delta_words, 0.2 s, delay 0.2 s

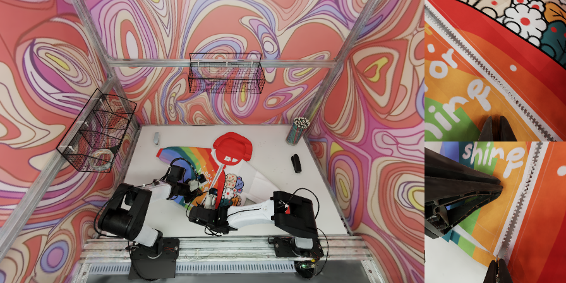R -55 841 282, -38 75 54, 86 51 -11, 2. L -58 847 365, 69 70 16, 33 -12 -94, 7. Camera 878, 0 77 64, 100 0 0

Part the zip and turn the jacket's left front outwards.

R right 2 up 1 away 3 tipaway 1 cw 1 close 2 L right 3 up 11 away 4 tipaway 1 cw 1 tipright 3 close 3
